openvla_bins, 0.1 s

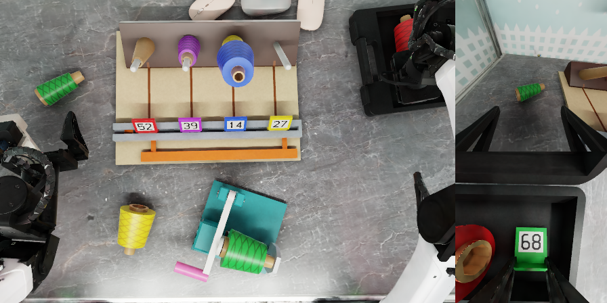R 386 -143 724, 29 4 96, 15 98 -9, 43. L -336 -52 616, -15 -90 40, 99 -15 3, 92. Camera 719, 3 -10 -99

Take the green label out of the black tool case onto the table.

127 129 125 126 126 128 0 130 130 131 120 130 130 255
